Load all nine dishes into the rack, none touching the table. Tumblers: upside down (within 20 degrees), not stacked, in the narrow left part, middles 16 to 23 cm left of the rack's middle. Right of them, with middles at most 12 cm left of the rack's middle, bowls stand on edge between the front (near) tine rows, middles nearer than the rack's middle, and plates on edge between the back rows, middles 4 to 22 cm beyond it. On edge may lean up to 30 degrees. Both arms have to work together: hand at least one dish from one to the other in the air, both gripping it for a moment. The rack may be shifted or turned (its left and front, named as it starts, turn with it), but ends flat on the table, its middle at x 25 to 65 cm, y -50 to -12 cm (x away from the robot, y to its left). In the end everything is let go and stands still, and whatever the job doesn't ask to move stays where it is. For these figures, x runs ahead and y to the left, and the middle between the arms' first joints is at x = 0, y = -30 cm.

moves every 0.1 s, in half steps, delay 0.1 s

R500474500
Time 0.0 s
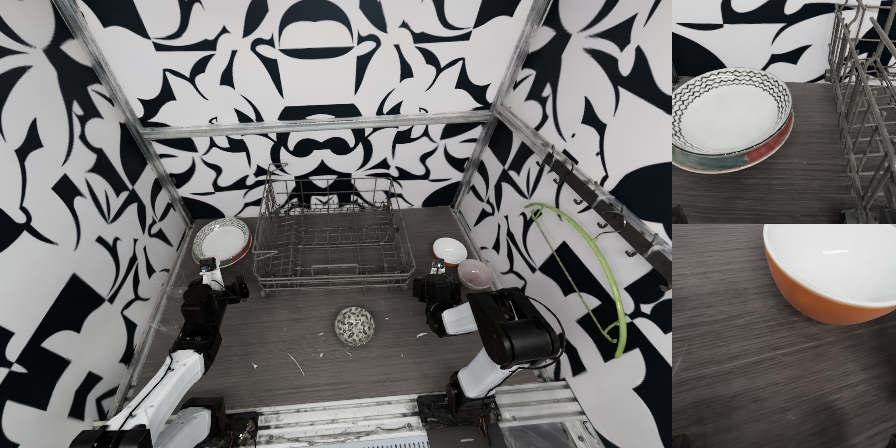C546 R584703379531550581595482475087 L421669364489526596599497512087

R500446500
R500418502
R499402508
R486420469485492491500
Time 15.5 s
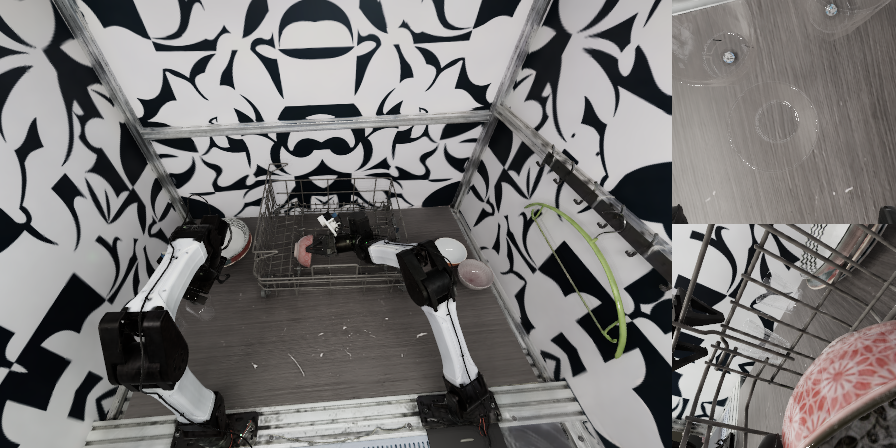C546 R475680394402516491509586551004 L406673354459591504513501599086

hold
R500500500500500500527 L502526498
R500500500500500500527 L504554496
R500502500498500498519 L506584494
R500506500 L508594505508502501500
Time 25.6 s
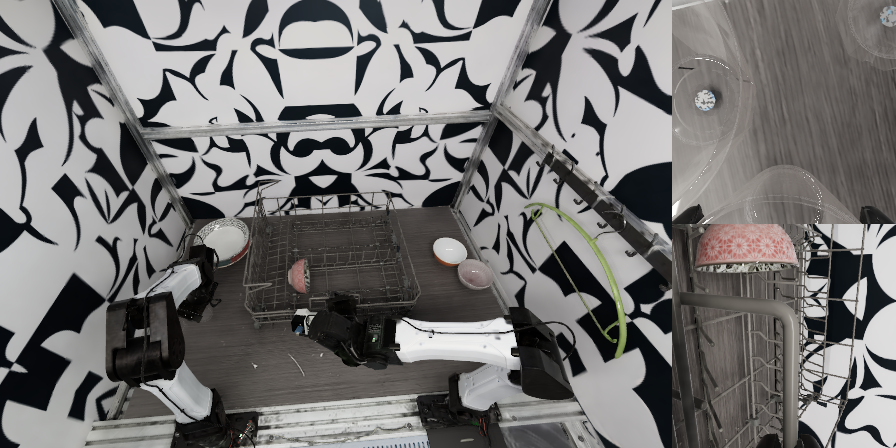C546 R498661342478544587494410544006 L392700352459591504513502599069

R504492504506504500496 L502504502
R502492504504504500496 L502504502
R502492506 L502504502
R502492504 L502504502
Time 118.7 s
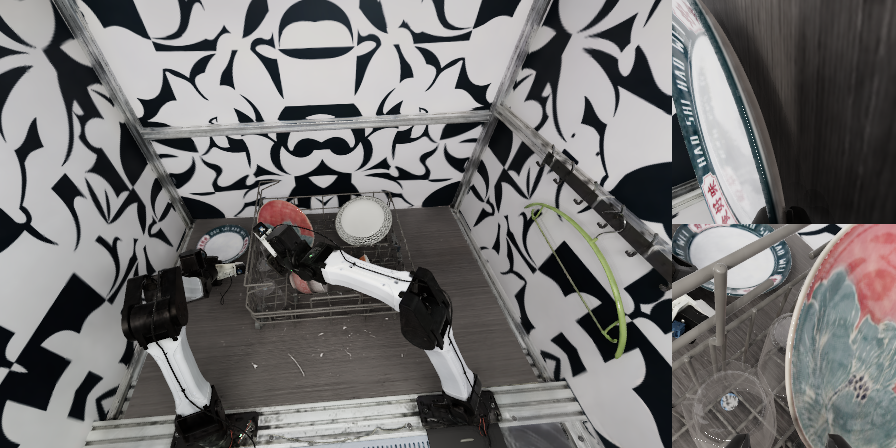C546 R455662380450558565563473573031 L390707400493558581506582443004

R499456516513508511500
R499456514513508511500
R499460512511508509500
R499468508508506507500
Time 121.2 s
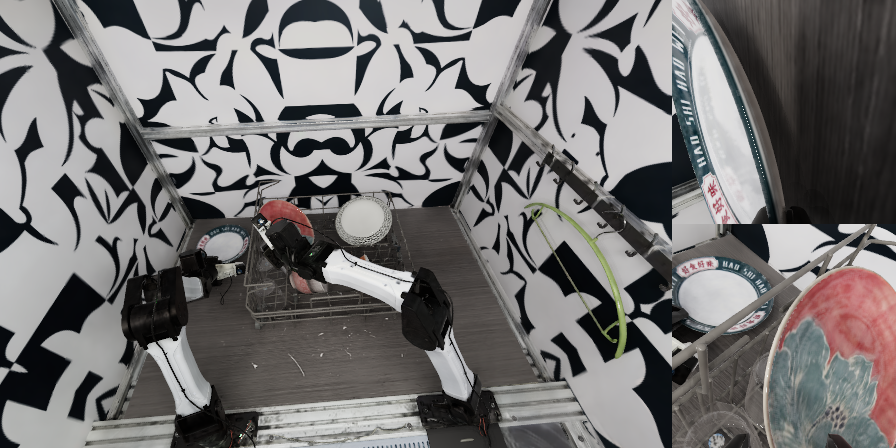C546 R453654383448548571569473568031 L390707400493558581506582443004

R467582538
R469566542
R473550542
R475546540
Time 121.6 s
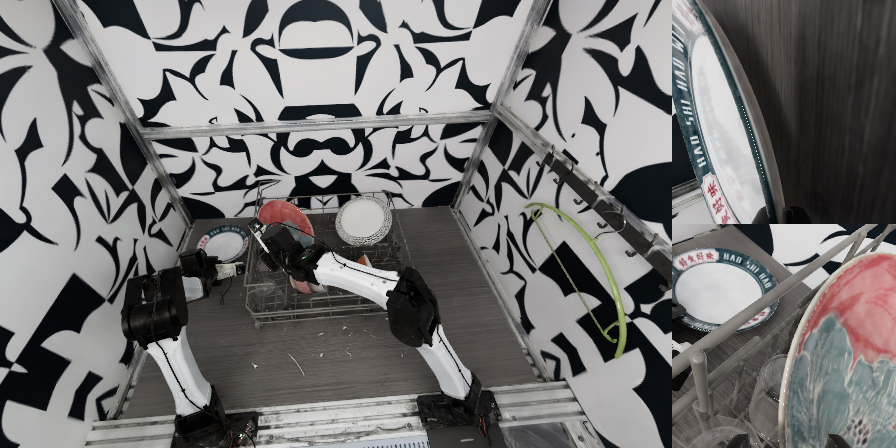C546 R448661387449549571568473568031 L390707400493558581506582443004

R477552543
R486556537
R492556530498502494500
R499554520499502492500
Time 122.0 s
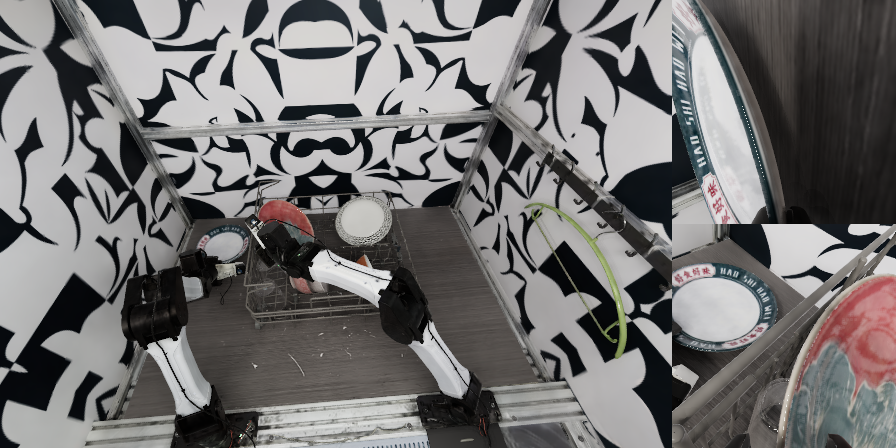C546 R445662390449547572569473567031 L390707400493558581506582443004

R497550516498502494500
R497550516498502494470
R497550516498500494470
R497546514498500494488
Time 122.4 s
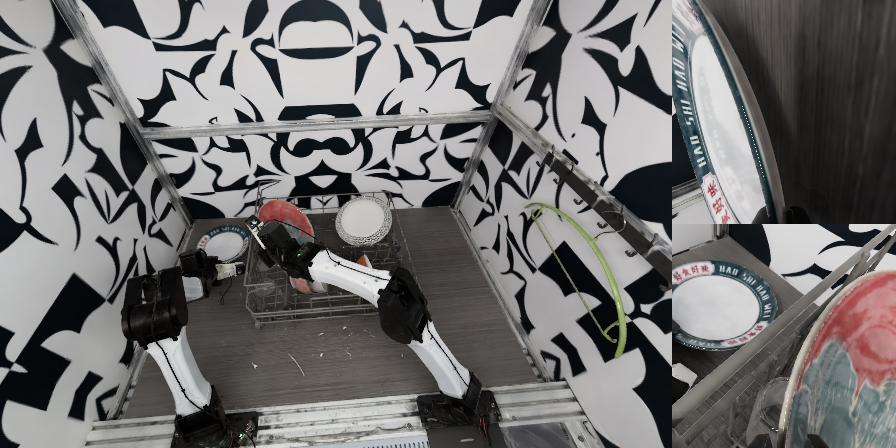C546 R445663390449547572569473567000 L390707400493558581506582443004

R499540512498500494500
R503540512497502492500
R505538508497502492500
R508538507497502492500
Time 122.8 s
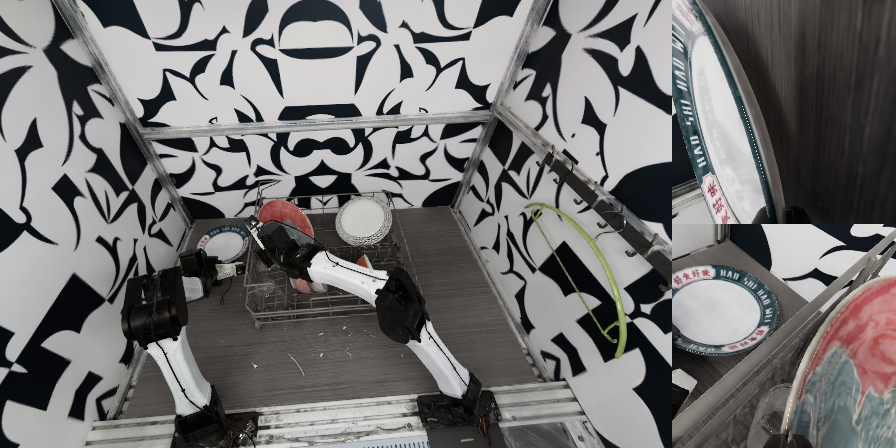C546 R444663391448545572569473567000 L390707400493558581506582443004

R510540507495502492500
R508538507495502492500
R508538505495502492500
R508538505495502492500
R508538505495502492500
R508538505495502492500
R508538505495502492500
R510538505495502492500
R510538505495502492500
R508538505495502492500
R508538505495502492500
R510538505495502492500
R508538505495502492500
R508538505495502492500
R516526495495502492500
R525516484495502492500
R532508474495502492500
R540498465495502490500
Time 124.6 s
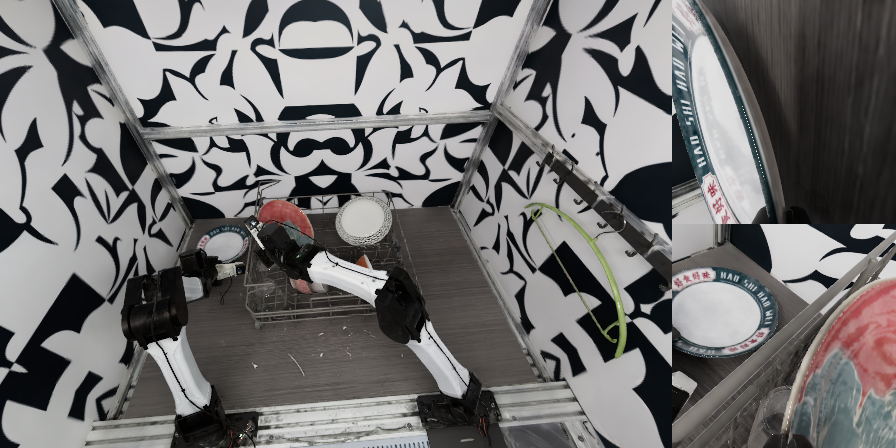C546 R444663391447545572570474567000 L390707400493558581506582443004

R536494468495502490500
R528486474497502492500
R519478479498502496530
R519478481498502496530
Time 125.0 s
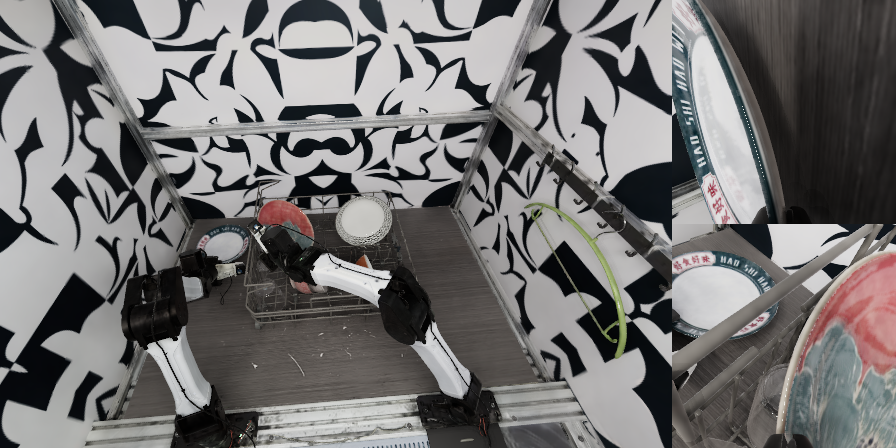C546 R447665389449548572569473567010 L390707400493558581506582443004

R517478481498500496520
R511462483
R507450486504500506500
R505444492505502508500
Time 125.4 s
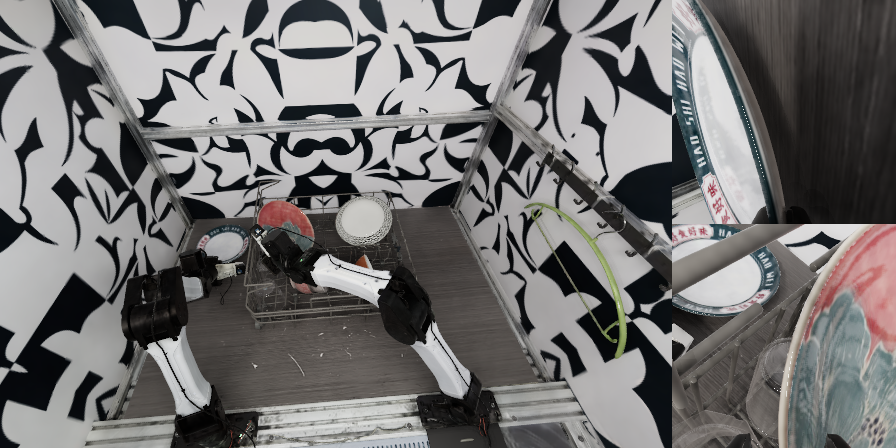C546 R449669388452553570567471568030 L390707400493558581506582443004

R498456502505502508500
R489482509504500506500
R483508515
R479516521
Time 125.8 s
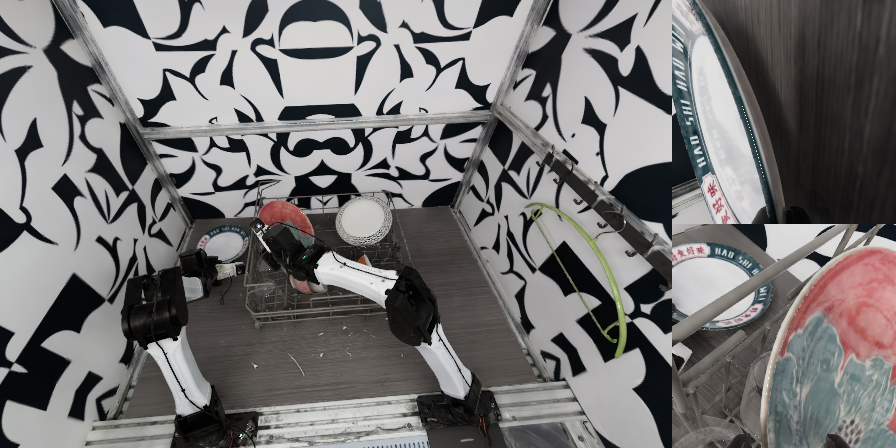C546 R450663388451549572569471567030 L390707400493558581506582443004

R472524524
R470538526
R470556528
R474564528496498494500
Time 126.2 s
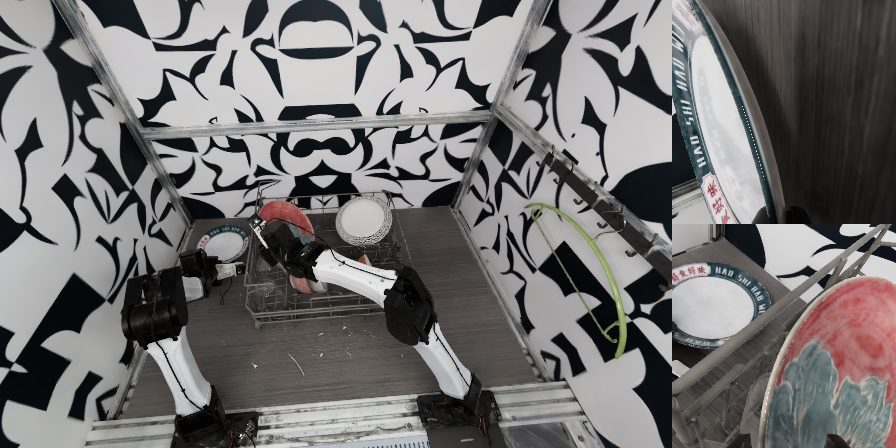C546 R447660390450547573570472566030 L390707400493558581506582443004

R478556523496498496500
R483548515496498496500
R485540511496498496500
R485538509
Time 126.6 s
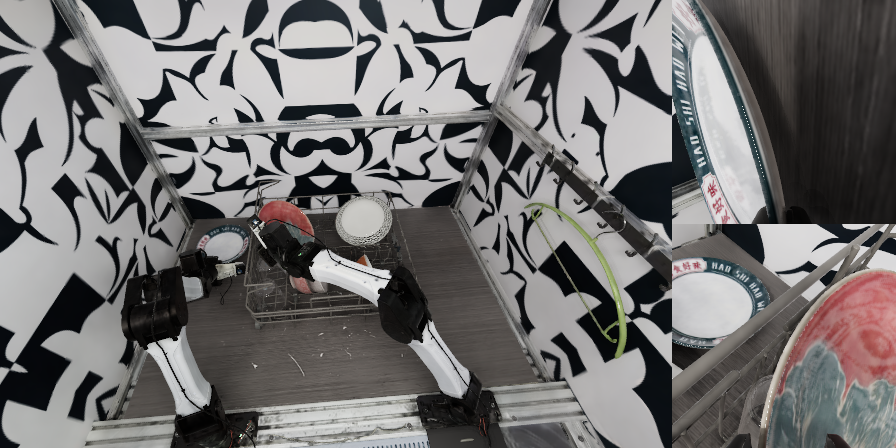C546 R447662391450547573570472566030 L390707400493558581506582443004

R485540509496496496500
R487546509496496496500
R489544507496498496500
R494528506
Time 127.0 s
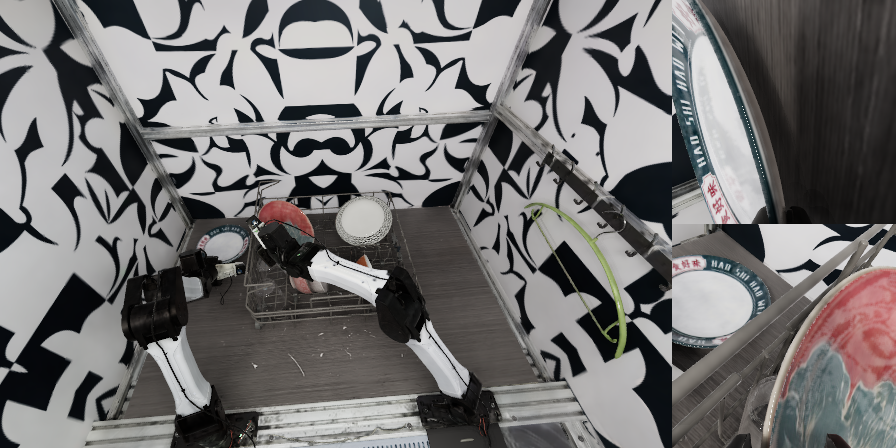C546 R446667392451549572569471566030 L390707400493558581506582443004

R496506502
R496488502
R498484500
R498484502
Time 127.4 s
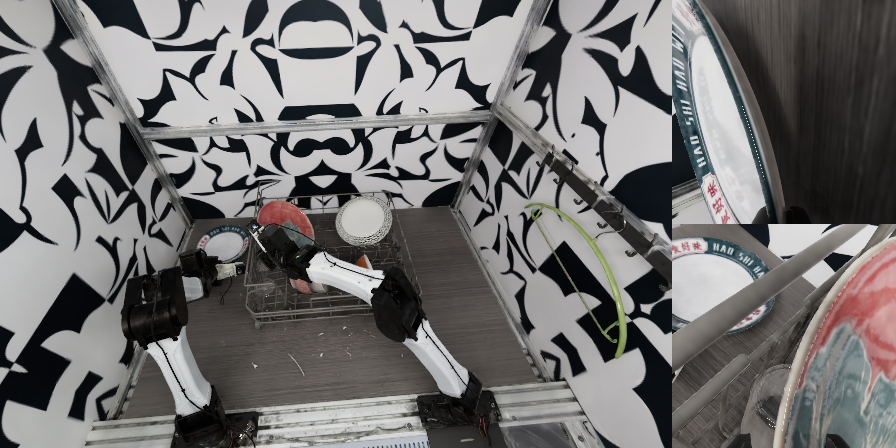C546 R445669392451550572569472567030 L390707400493558581506582443004

R500490500
R500490500
R500492500
R500492500
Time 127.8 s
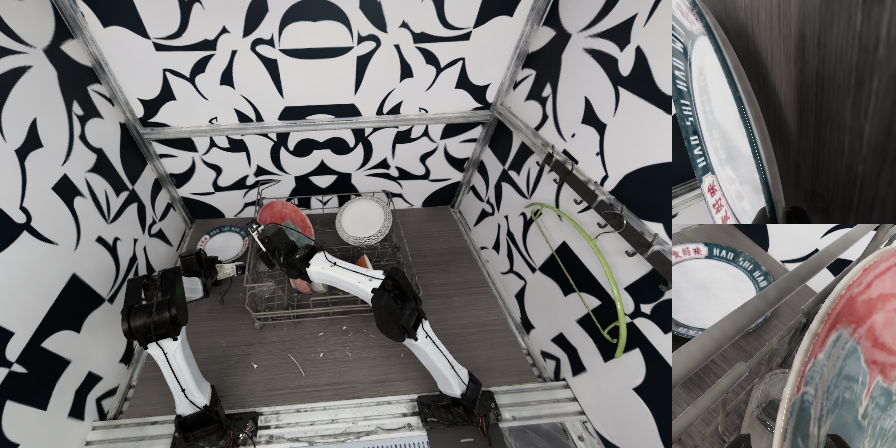C546 R445668393451549572569472567030 L390707400493558581506582443004

R500492500
R500494500
R500494500500498500483
R500494500500498500483
R500494500500500500491
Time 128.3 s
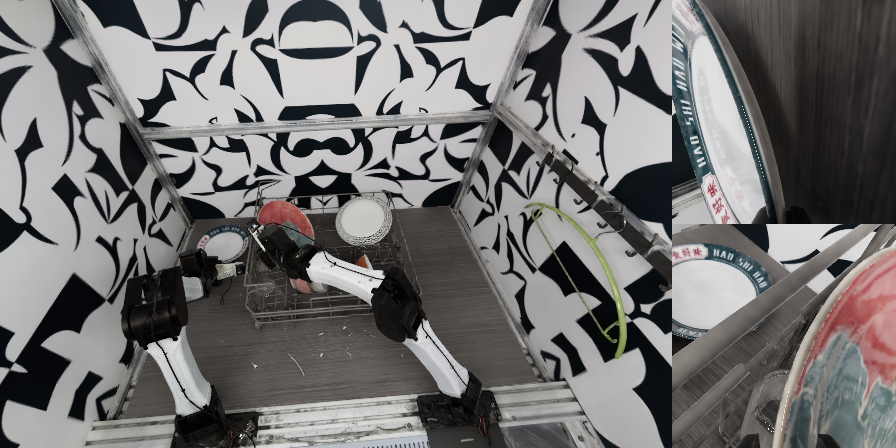C546 R445668393450549572569472567014 L390707400493558581506582443004

R502496500
hold
R504504498
R504504498498500498495
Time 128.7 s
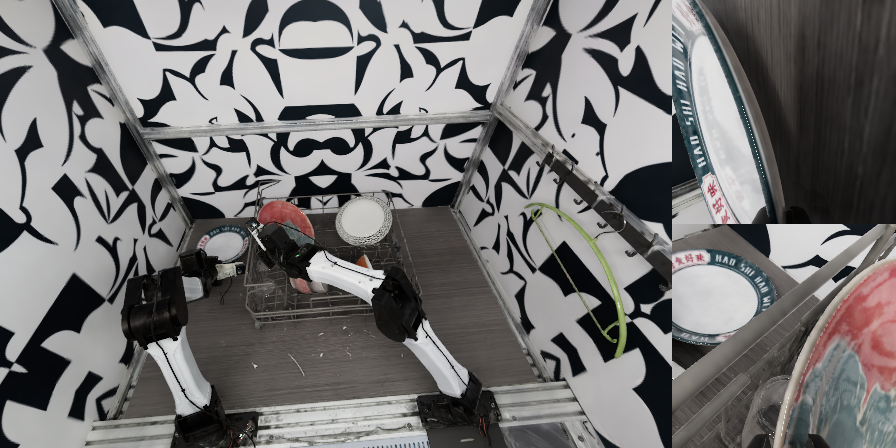C546 R444667393450548572569472567014 L390708400493558581506582443004

R504504498498500498495
R504504500
R504504500
R504504500
R504504500500502498489
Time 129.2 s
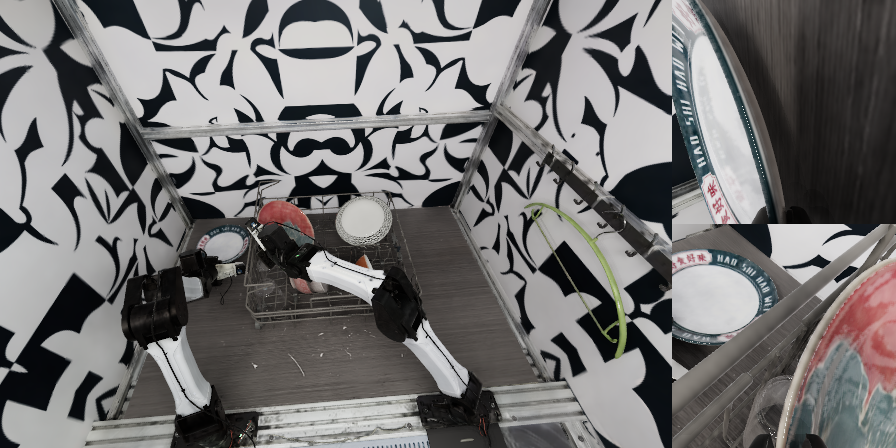C546 R444667392449549571568472568012 L390708400493558581506582443004

R504504500500502498490
R504504500498500498490
R504504498
R502504498
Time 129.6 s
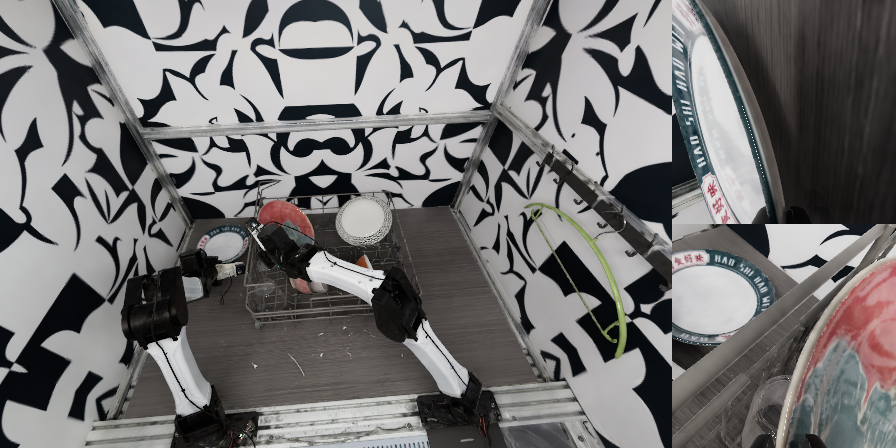C546 R445667393450548572569472567011 L390708400493558581506582443004

R502504498
R502504498
R502504498
R502504498
R504504500
R504504500
R504504500
R504504500
R504504500
R504504500
R504504500
R504504500
R504504500
R506494500
R510486501
R518476501
R522470501
R524468502
R522468499
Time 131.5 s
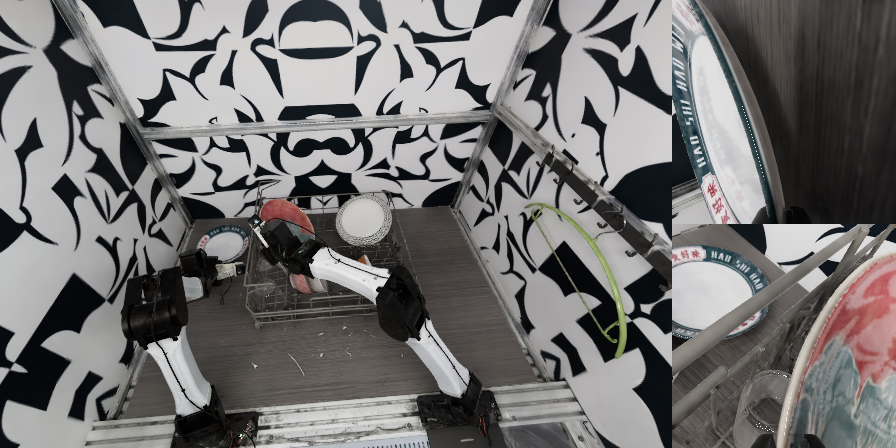C546 R449664392451552570567471568009 L390708400493558581506582443004

R518464505503502508492
R516462507503502510493
R516452507503504512494
R516444507503504516494
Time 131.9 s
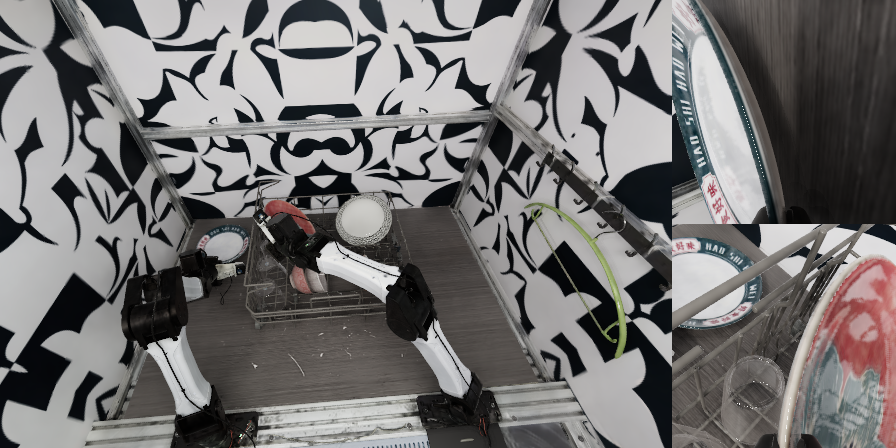C546 R454659393452554570567471568007 L390708400493558581506582443004

R516432507501504520495
R514422507498504524496
R510410505494502530497
R504396502492502536497
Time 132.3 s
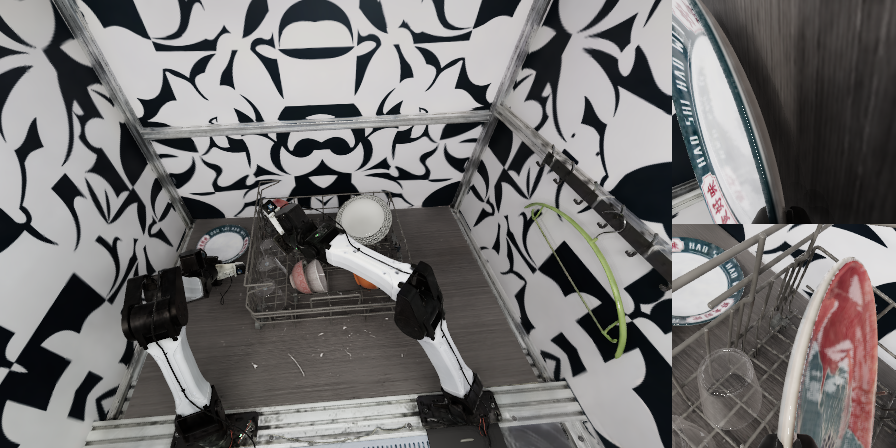C546 R461654395454556569570475567004 L390708400493558581506582443004

R502380500491502542498
R498364502495502546498
R480368503507502545498
R467378510517502539498
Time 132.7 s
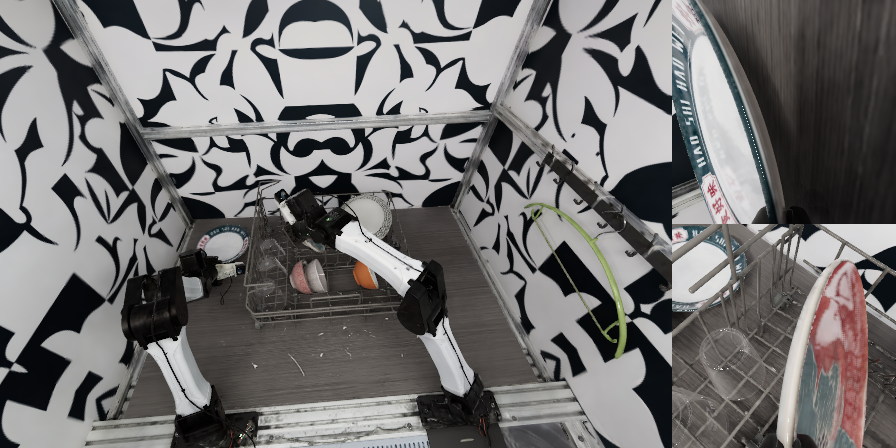C546 R467649394453564560573490568004 L390708400493558581506582443004

R459400513524500534498
R459412513526500532498
R457414517528500530498
R457412519528500530498
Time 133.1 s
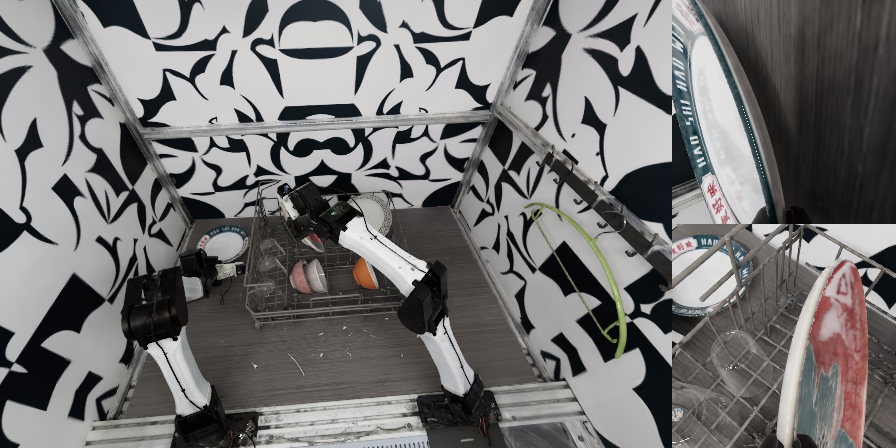C546 R468647393452565559573493568004 L390708400493558581506582443004

R460412523530502530498
R460412523530502530498
R462418524528502528498
R468426522524502526498
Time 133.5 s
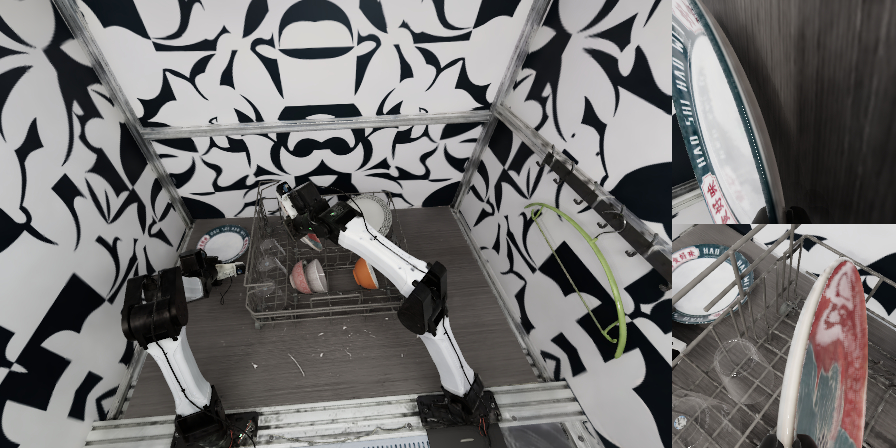C546 R466645393450562561574493567004 L390708400493558581506582443004

R474434522520502523498
R480448523519502519498
R485462519515500515498
R489472515511500511498
